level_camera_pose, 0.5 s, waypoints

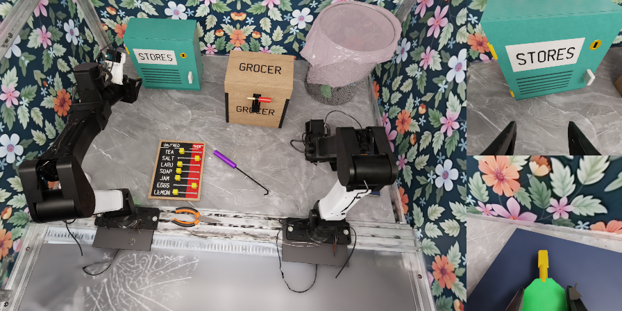R 417 831 429, 89 42 16, 17 1 -99, 36. L -324 659 611, 25 44 86, 96 0 -27, 49. Camera 878, 0 89 46, 100 0 0
R604708357589542516517501401036 L419665403525544586596500473049

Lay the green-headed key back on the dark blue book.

R605712356590541515516501401030 L419665403524544586596500473050
